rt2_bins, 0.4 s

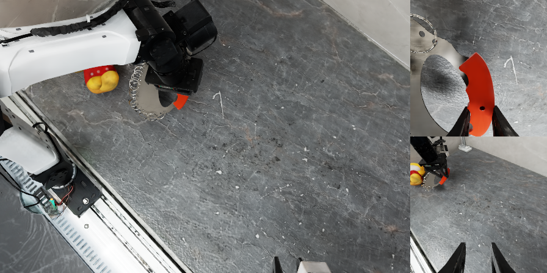R 187 -128 247, 61 59 -53, 67 -74 -3, 30. L 318 233 89, 14 -8 -99, 50 -85 14, 28. Camera 145 -2 750, 19 18 -97, 70 -71 0

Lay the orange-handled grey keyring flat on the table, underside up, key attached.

0 127 122 130 127 126 122 173 130 129 108 130 134 127 255
